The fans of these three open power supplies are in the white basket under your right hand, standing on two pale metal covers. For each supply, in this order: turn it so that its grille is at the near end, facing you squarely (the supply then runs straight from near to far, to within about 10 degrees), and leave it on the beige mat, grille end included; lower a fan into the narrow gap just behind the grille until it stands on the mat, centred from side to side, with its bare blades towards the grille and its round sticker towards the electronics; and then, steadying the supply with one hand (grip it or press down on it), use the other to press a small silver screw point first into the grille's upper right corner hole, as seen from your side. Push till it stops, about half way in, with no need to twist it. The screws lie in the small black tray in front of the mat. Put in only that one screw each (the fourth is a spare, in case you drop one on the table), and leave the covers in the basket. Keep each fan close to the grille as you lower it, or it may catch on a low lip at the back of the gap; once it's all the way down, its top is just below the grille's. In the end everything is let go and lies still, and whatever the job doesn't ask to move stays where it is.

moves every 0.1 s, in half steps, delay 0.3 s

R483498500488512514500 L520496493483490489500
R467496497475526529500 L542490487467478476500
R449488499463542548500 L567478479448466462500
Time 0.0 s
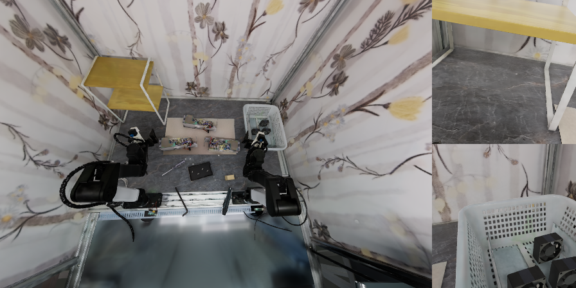C566 R575674345522506597597502478095 L408685348485517597598488517096

R457492495453560559500 L569482474434454454500
R466526484436570563500 L558524457412442451500
R472554467423576562500 L555558438393438450500
R468568457419578562500 L563560430387434448500
R457562450419580567500 L569550426385432447500
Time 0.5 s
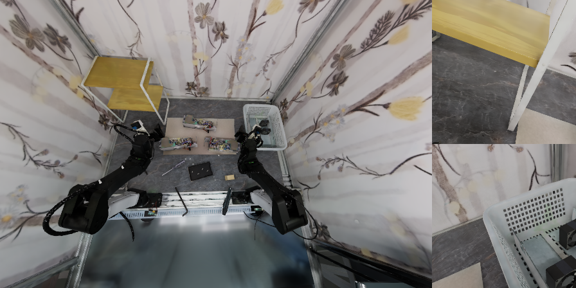C566 R561665349529526592590525464095 L422674350482537591591472529096

R452560444418582568500 L573548421386428445500
R447562438420584571500 L576552414384430445500
R442572429418582570500 L573556409386434445500
R442580420418576568500 L567554404391438450500
R447578418421570563500 L552544404406450460500
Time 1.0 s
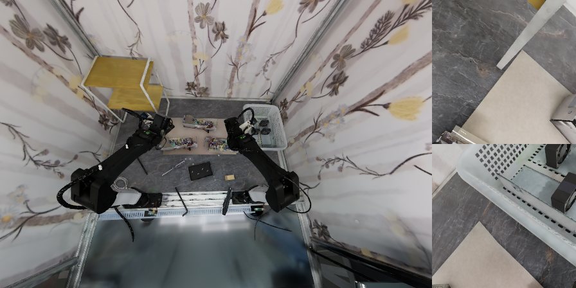C566 R548671352536570561558535426095 L439677350482582554567470568096

R444568426425566563500 L543528416422460469500
R453550440438556553500 L518516428445472482500
R459538447446546543500 L502508442461482491500
R475520451462528526500 L492504451473488498500
R488508461473518513500 L489502463478492500500
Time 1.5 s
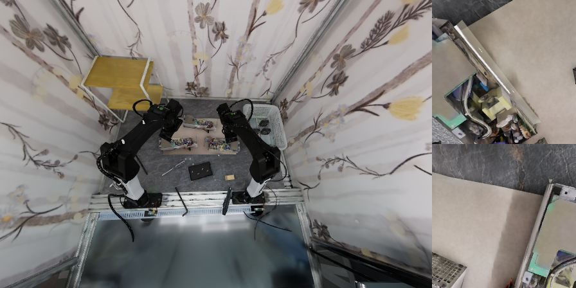C566 R535684348513598517512515402095 L453683344499599510541491591096

R501502466481510503500 L490502472482494501500
R507500473484506498500 L489502474484494502500
R512500477486504497500 L489502478488496504500
R513500477487504495500 L490504481490498504500
R512502481489502496500 L494504487492498503500
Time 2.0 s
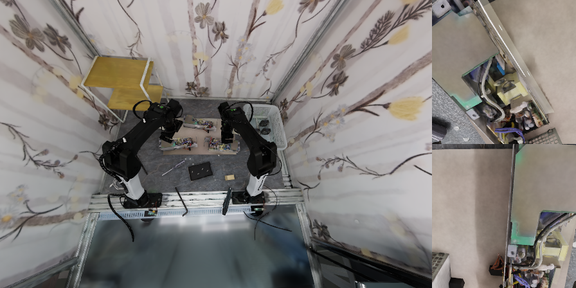C566 R530687344501600505500505400095 L453683341501600503537497593096

R510502485491502496500 L497502492
R506502490493500497500
R504502495
hold
hold
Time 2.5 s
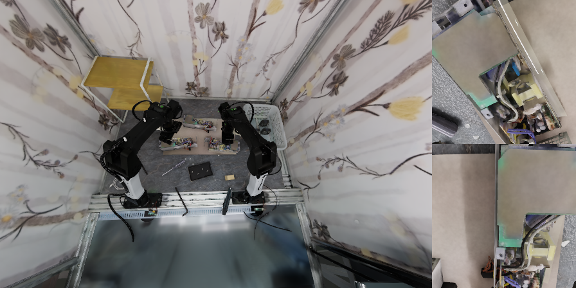C566 R532687342503600500498500400095 L452684338499600497535503593096

hold
hold
R492516488502502501500 L501500503503484499500
R487534473502506501500 L501500503503466499500
R485556468502506501500 L499500502502448501500
R483558474506506502500 L499500502502434501500
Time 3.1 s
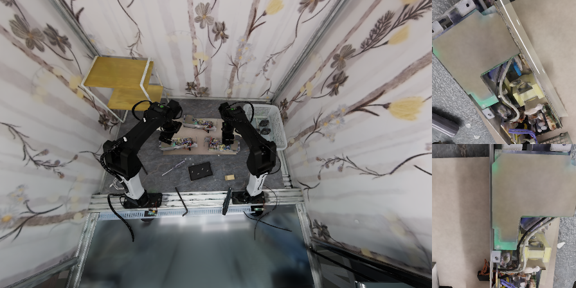C566 R532687341503600498498498400095 L452683338499600497534503594096

R481548493513504505500 L499500502502440501500
R483544504515502506500 L499500502502448501500
R485536509515502506500 L501500503503466499500
R485530509513500505500 L499500502503480499500
R487528506511500504500 L499500502503488499500
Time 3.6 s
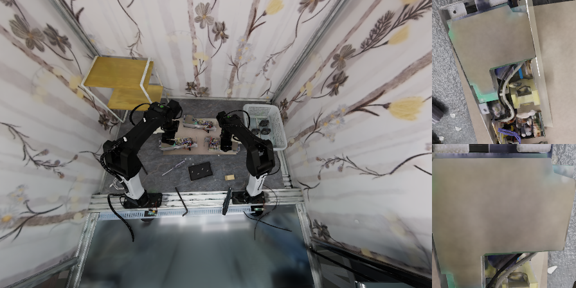C566 R532701335506600493494493400095 L452683338499600497503503600096

R488528502509498504500 L499500502502494501500
R489520500507500503500
R489512500506498502500
R489504500506498502500
R493504497
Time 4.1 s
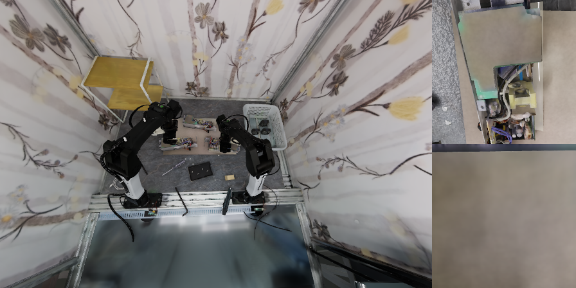C566 R531707336504600497494497400095 L452683338500600498494502600096

R493504495504498501460
R494504493502498501460
R495500496502500501460
R496500500504500501460
R496500500504500501460
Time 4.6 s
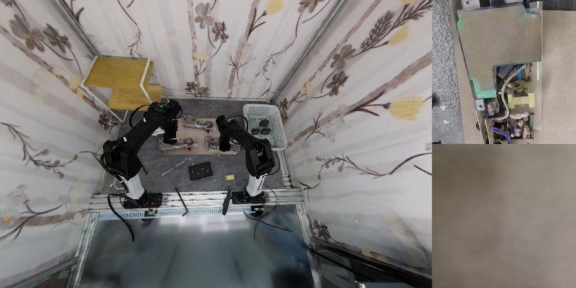C566 R531708336504600497494498400066 L452683338500600498493502600096

R496500500502500501460
R496500500
R496500500
R496470500
R496440500
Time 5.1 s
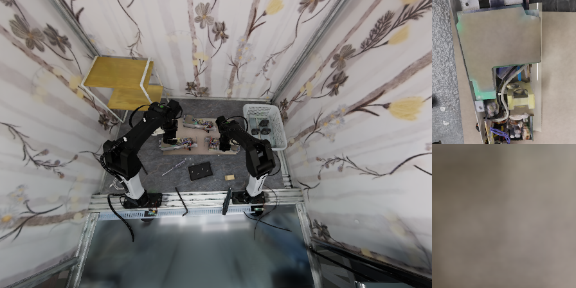C566 R531707335504600499494499400067 L452684338499600498493502600096

R496420500
R497402501
R503408510
R507422514508502501490
R511434511507502499490
R512438507507502499490
R511438509507502499490
R510438513509502499490
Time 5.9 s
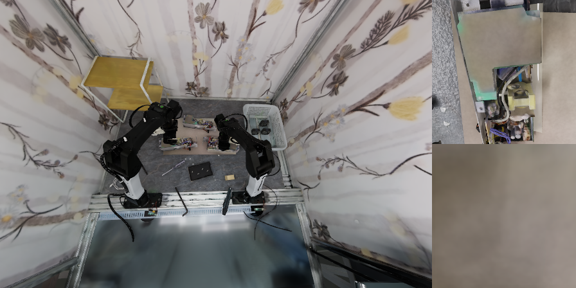C566 R529703334503600496495496400067 L452684338499600498493502600096

R509442515511502500490
R508450512511500500490
R509464506507500499490
R509480504
R507496503
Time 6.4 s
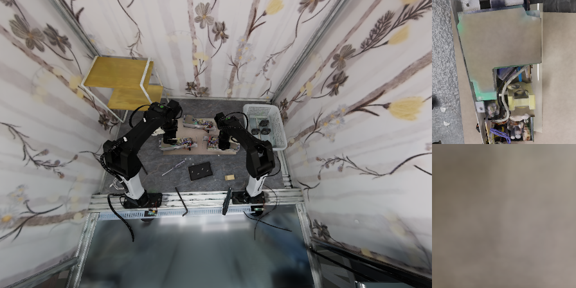C566 R528698335502600497495497400067 L452684338499600498493502600096

R505506504
R502508505
R500508506
R498508506
R498508506
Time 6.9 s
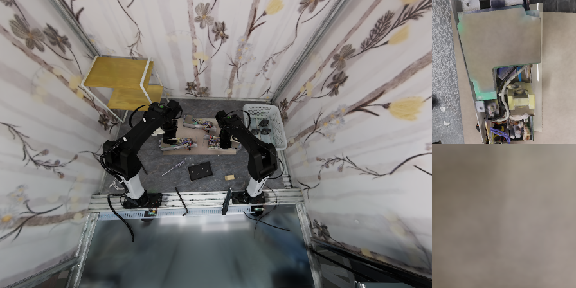C566 R530694335504600498495498400067 L452684338499600498493502600096

R498508506
R498506516502478501490
R500504528504458501490
R500504543504434501490
R499502556504418500490
R498506564504408500490
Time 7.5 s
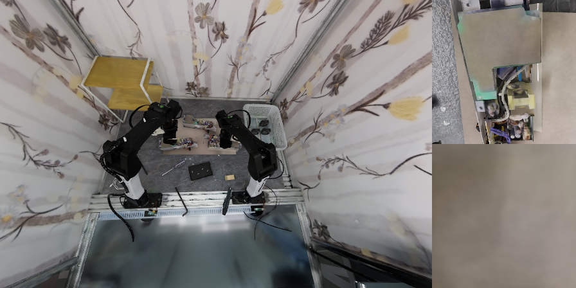C566 R530694336503600499501499400067 L452684338499600498493502600096

R499508562505402498490
R499508560503400497490
R499506562505398498490
R499504566507396499490
R499502566506396500490
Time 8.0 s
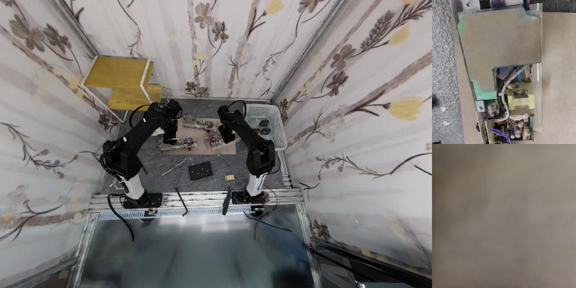C566 R531694345502600503549501413067 L452684338499600498493502600096

R498502568506396500490
R498502570506396500490
R493504566508396501490
R491506561507396503490
R489528549507418505490
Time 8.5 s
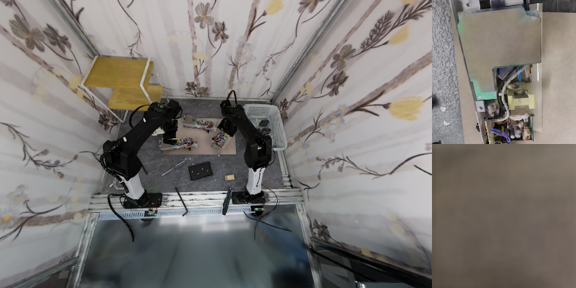C566 R534694356502600504589500455067 L452684338499600498493502600096

R485548543506440507490
R481556531505464509490
R478556528506478511490
R476552523508488512490
R477548521506492511490
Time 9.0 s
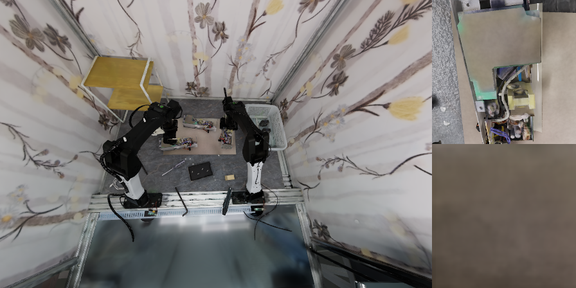C566 R536699363502600504600498497067 L452684338499600498493502600096

R477536521506496511490
R477526521508496512490
R477518519508498512490
R478514517506498511490
R486520503499498508520
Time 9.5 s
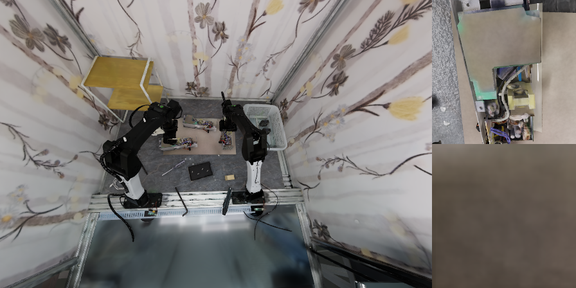C566 R536705364502600504600498502067 L452684338499600498493502600096

R494530489492498503520
R494492489492498503519
R496456483488498502500
R484422485492488503500
R474408483494478504500
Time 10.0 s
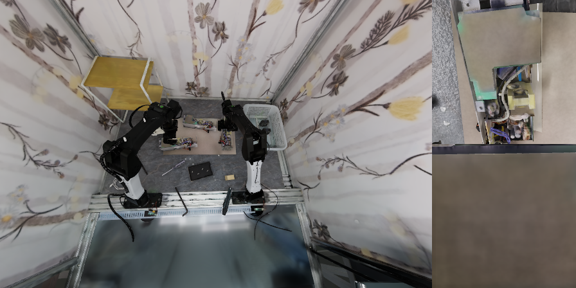C566 R535704365501600506600499502085 L452684338499600498493502600096

R444446479499452508505
R418488484504428512505
R389526487507410516506
R374542503513400520500
R371548515519398523500
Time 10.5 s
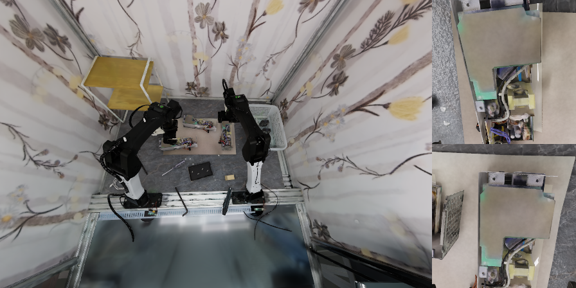C566 R531682369496598517599501517090 L452684338499600498493502600096

R371548521523396524500
R367550524526396526500
R362560526526394526500
R361572528524394525500
R361580528523396524500
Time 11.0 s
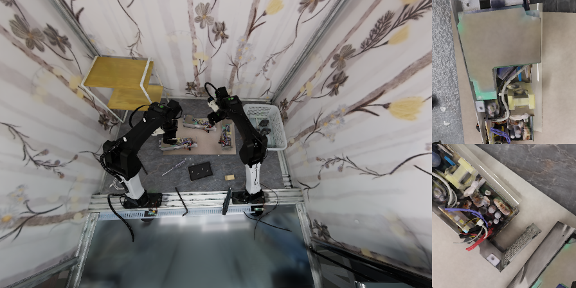C566 R511679372474593525572501569093 L452684338499600498493502600096

R383582517516412519500
R401578505510426517500
R432572492501448513500
R455570484492466510500
R470576477485480505500
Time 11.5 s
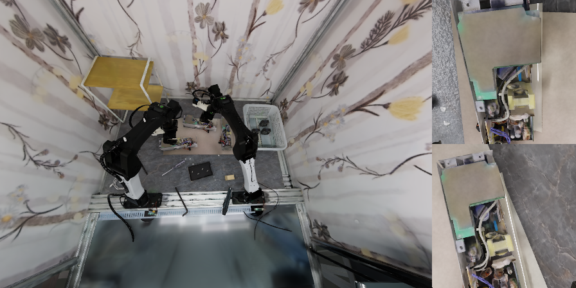C566 R492681380451584524527488596093 L452684338499600498493502600096

R474578479483486504500
R477580482481490503500
R477580482480490503500
R479576483482492501500
R484562487485494500500
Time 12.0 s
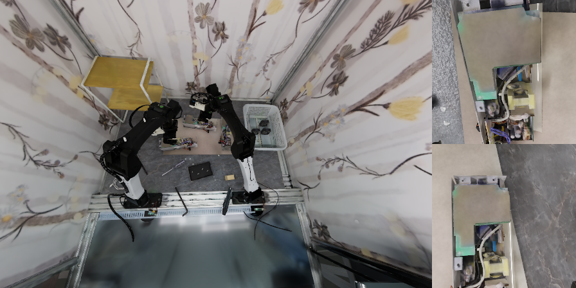C566 R489680380446581522516484597093 L452684338499600498493502600096

R490532492491498501500
R496502500
R501490503
R502488505
R502490505
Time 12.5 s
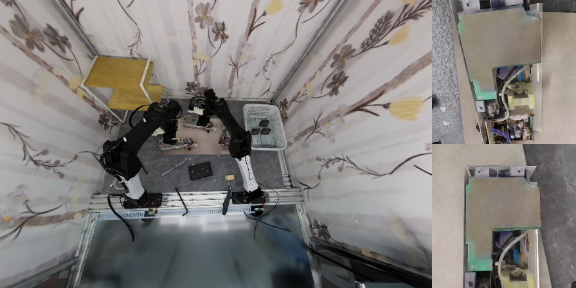C566 R486691377446583512513494599093 L452684338499600498493502600096

R503490503
R503490503
R503490503
R503490503
R501492503
R502492501
R502496501
R502496501
R502496501
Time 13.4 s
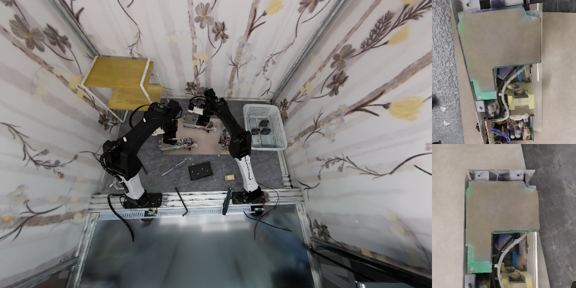C566 R485690377445582513513493599093 L452684338499600498493502600096

R500496500
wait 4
R505522498497500497500
R506544496492500493500
R506568496489500491500
R505590498485500490500
R507600499483500489500
R507600499483500489500
R508588497485500490500
R505572498489498491500
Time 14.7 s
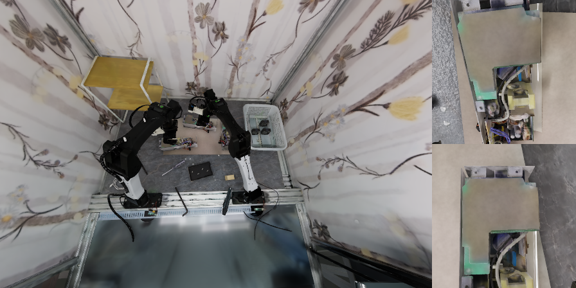C566 R485695378446584512513495599093 L452684338499600498493502600096

R505556498490498494500
R505548493490498494500
R506544490490498494500
R507544488490498494500
R507544488491498494460
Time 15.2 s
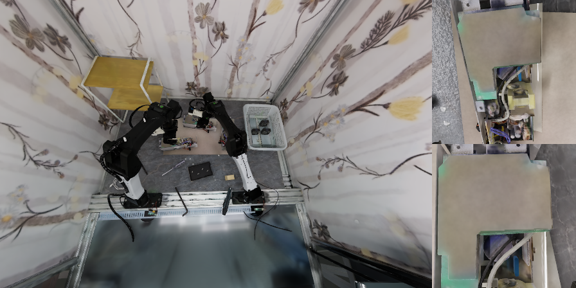C566 R485702379448585509513498599093 L452684338499600498493502600096

R506546490491498494460
R506542490491498494460
R509538506498502495460
R509538510500502494460
R510538519502506494469
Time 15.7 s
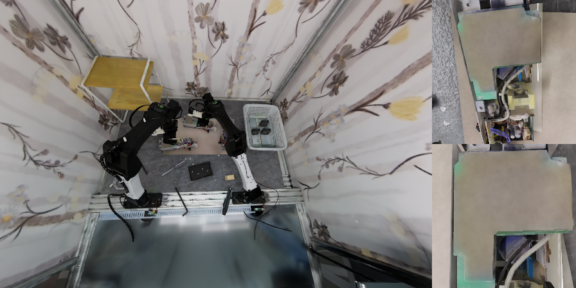C566 R485702376448585504511502599047 L452684338499600498493502600096

R511538522502506494469
R511538522502506494469
R511538522504506495490
R510538519504506495490
R501506520508506501490
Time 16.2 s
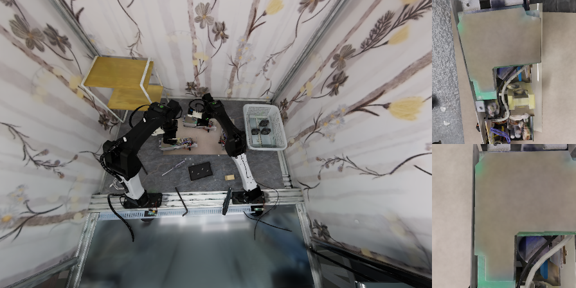C566 R485702375448585502510503599032 L452684338499600498493502600096

R489474522511504509490
R476434523519504516490
R465394523524504525490
R460376525527504528490
R455360525529504531490
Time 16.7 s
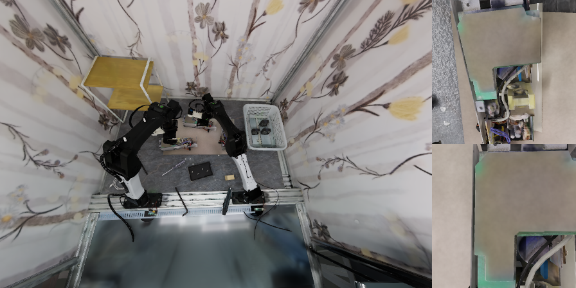C566 R485702375448585503510503599032 L452684338499600498493502600096

R459360527529504531490
R462362526529502531490
R462362524529500531490
R463362522529498529490
R463362522529498529490
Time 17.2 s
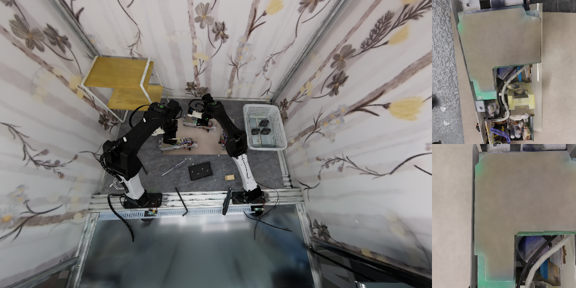C566 R484702376448585505513502599032 L452684338499600498493502600096

R464362520529498529490
R464362520529496529490
R467364519528494526490
R467366519528492526490
R467368517531492525490
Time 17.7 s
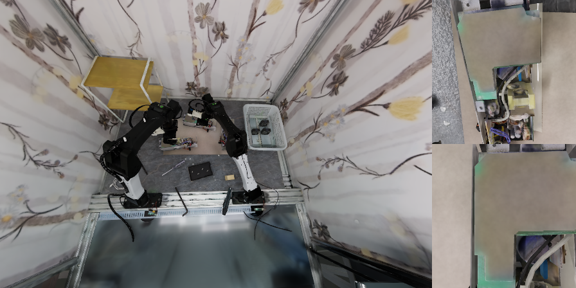C566 R484702376447585506516503599032 L452684338499600498493502600096

R470372516529492525490
R475388514526492521490
R482420512519494516490
R489462511511496509490
R498504510
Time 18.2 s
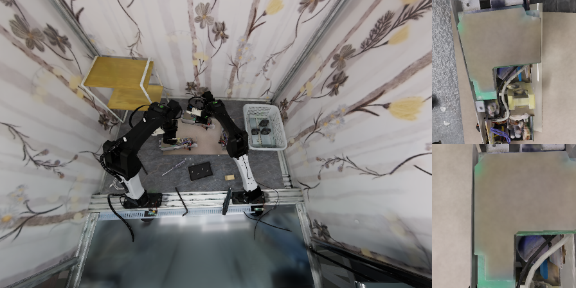C566 R481690377441580512515497599032 L452684338499600498493502600096

R504528506
R507534505497502492490
R507534505497502492490
R517532505497520492490
R526530504497540492490
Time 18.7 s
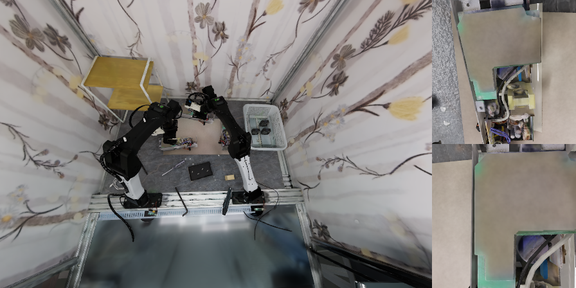C566 R479681378435575515513491599032 L452684338499600498493502600096

R539524500495562491490
R543490505500576494490
R539450520513584499490
R536424534525586503490
R541420538527590502490
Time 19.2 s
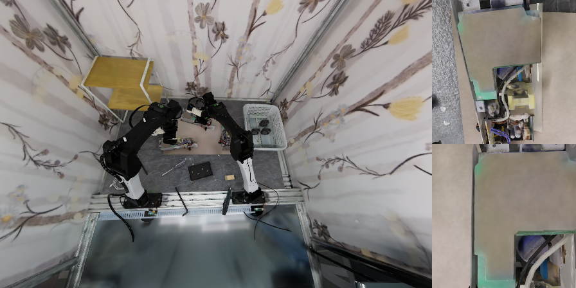C566 R484694373446582517531501595032 L452684338499600498493502600096

R548434537523594501490
R559456530519596497490
R569476521514598493490
R578490514513600490490 L503524499
R586490511512602486490 L505548498
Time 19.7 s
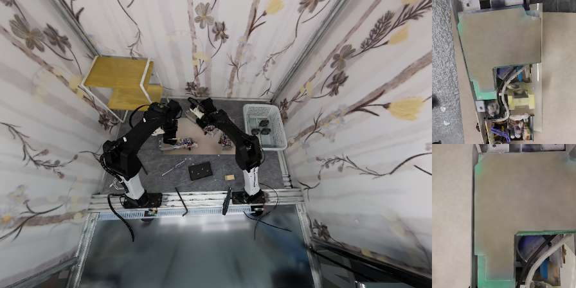C566 R488687370459582540567497574032 L452684338499600498493502600096

R592486507516602483490 L505570498499500502500
R600480504517602479490 L508574507
R607482498517602474490 L510572517509500499500
R613488492515602467490 L511574520509500499500
R610518495516582466490 L511566522509500499500
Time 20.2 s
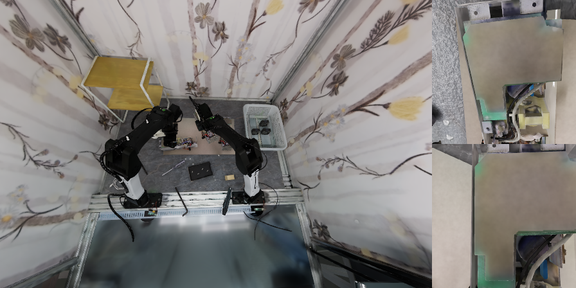C566 R493689367481585549592499538032 L451692336498600494494506600096

R603546501518562466490 L509558521507500499500
R592562511521544465490 L507554520
R587574514521536465490 L505556515
R582558516521530463490 L504546512
R574544525523528464490 L503534510
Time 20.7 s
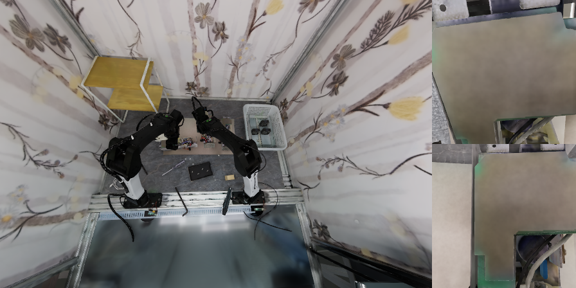C566 R498695362497587549600499508032 L452701337499600498494502600096

R570538530525526465490 L503524510
R574546525521526463490 L501522507
R582560511513526458490 L500522504499498504460
R589570499504526452490 L500522504499498504460
R589564499504526452490 L499518502499498504460
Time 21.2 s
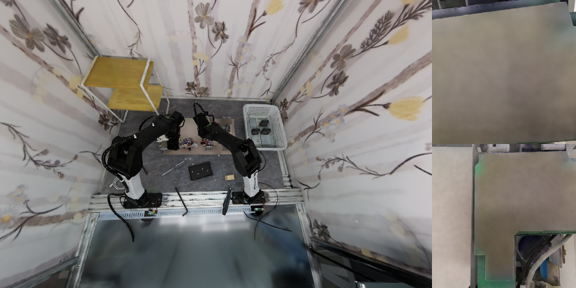C566 R499701362496586551600501506032 L452705338500600499494501600096

R589564499504524452490 L500516506501498503460
R589564499504524452529 L500516506501498503460
R589564499504524452529 L500516506501498503460
R587564498503524454526 L500516506
R595582474490522451500 L500516506
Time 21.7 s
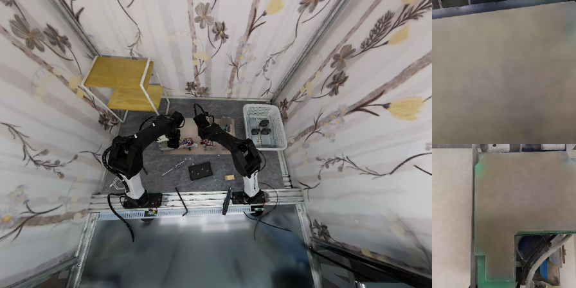C566 R499702362496586551600501505034 L452705337499600498494502600069

R594592460481520451500 L500516506
R588594458478518452500 L500516506
R577584460479514457500 L500516506
R542514470482506475500 L495490507500504504490
R513446473483500493500 L490462509500508504490
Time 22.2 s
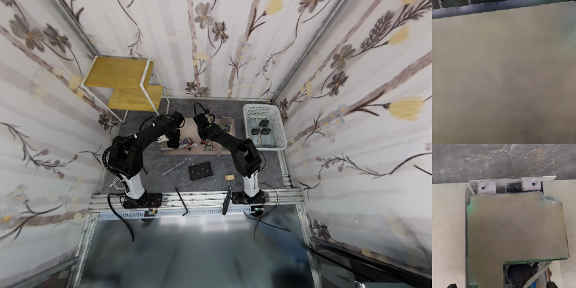C566 R502701366503580559600497499060 L452705337499600498494502600069

R493406475484494508535 L485444509500512506490
R473372481487488521535 L483428510501514507490
R476388484493490519520 L486430507503514503490
R489412485497492514500 L488432504505510504490
R502446484496496505500 L488436504506506500490
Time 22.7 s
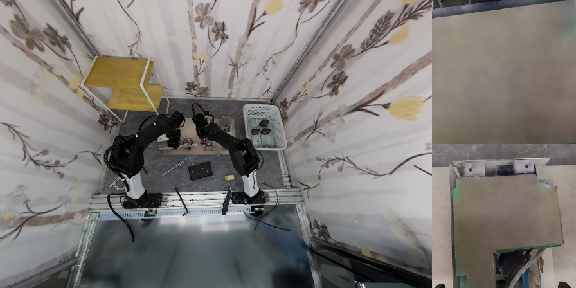C566 R500697364504584555600496500094 L452705338498600496497504600069

R507468483495498502500 L490436509508504501490
R507468488 L492438510509504499490
R506466491 L492438510509502499490
R505464493 L492442510509502499490
R503464499 L494452509509500499490
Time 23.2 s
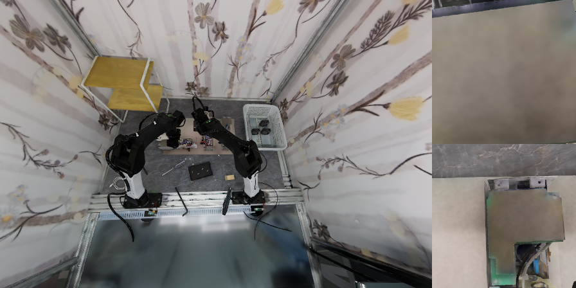C566 R498691363498585553600501502095 L451704337496600494500506600069

R501474503 L496462505509500499490
R499490502 L499470502507500499490
R500506500 L502480501505500498490
R500510500 L503490503
R500510500 L504500506
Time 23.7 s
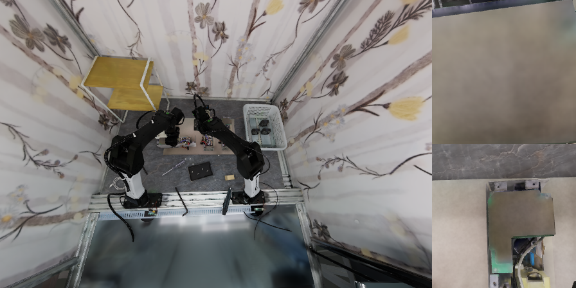C566 R499685363496584554600503502095 L450698338495600496501504600069

R500510500 L503504508
R500510500 L503504508
R500510500 L503504508
R500508500 L504504506
R500510500 L504504506
R500508500 L502504505
R500508500 L503504503
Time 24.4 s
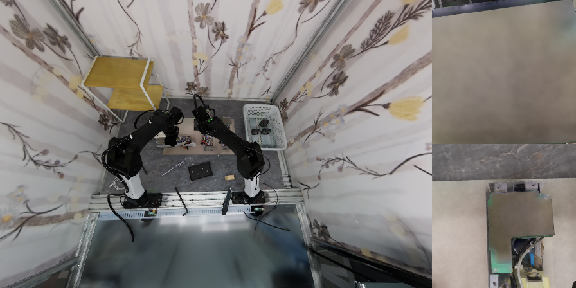C566 R499685363497584554600503502095 L450696338496600497501503600069

R500508500
R500508500
R500508500
R500508500
R500508500
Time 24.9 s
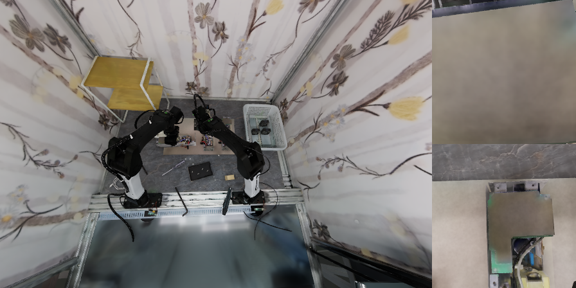C566 R499685363497584554600503502095 L450696339496600498501502600069

R536498502494498498500 L506502507500518500490
R573490501491496496500 L511502515501536503490
R618474502484496496500 L517502522503556503490
R646448501484494498500 L520506525502570505490
R651422494483490500500 L520514525501578509490
R650420485483486500500 L524518525501582509490
R646436479479482498500 L528516526501584509490
R642446480479480498500 L530512532503584510490
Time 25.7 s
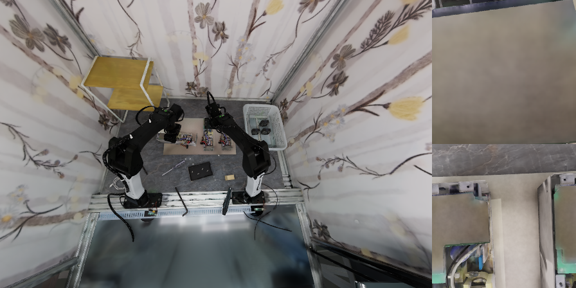C566 R522684366500589546600501499095 L452694343497600503528498596069

R641452482481480499490 L533510537505584509490
R641456482485480500490 L535510542507584509490
R641462482485480500486 L540510546507586509490
R640468483485480500492 L543510548509586510490
R637486486483480500486 L548510552510586508490
